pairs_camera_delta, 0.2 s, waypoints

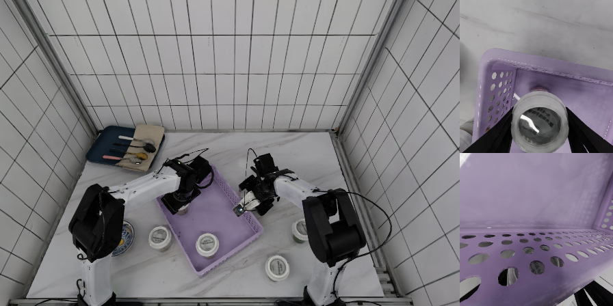R 71 172 960, -37 39 84, -59 -80 11, 85. L -180 173 927, -25 43 87, 71 -53 47, 71. Camera 889, 0 -64 -77

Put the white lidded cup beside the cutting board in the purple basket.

R: position x=+0 y=+0 z=+0 grip=+1 | L: position x=+0 y=+0 z=+0 rotation rx=+0.1 ry=+0.0 rz=+0.0 grip=-4
